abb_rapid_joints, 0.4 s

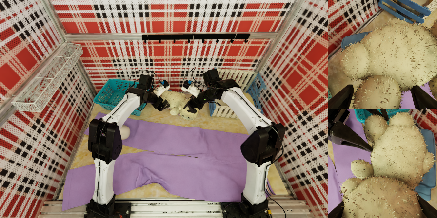R joints 17 120 121 -62 -28 -33, 461 -79 220, 28 58 -76, 86 -51 -8, 84. L joints -19 124 114 -38 25 26, 521 56 183, 43 -60 -67, -81 -59 1, 85. Camera -50 55 797, 64 0 -77, -1 -100 0
T_ROB_R: MoveAbsJ [17.5,119.6,120.8,-61.5,-28.2,-32.9], vmax, fine, tool0;
T_ROB_R: g_MoveTo 84.4;
T_ROB_L: MoveAbsJ [-18.7,124.4,113.8,-37.7,25.0,26.1], vmax, fine, tool0;
T_ROB_L: g_MoveTo 84.8;

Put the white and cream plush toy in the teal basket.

T_ROB_R: g_MoveTo 45.3;
T_ROB_L: MoveAbsJ [-18.7,124.6,112.8,-36.4,23.6,25.2], vmax, fine, tool0;
T_ROB_L: g_MoveTo 84.9;
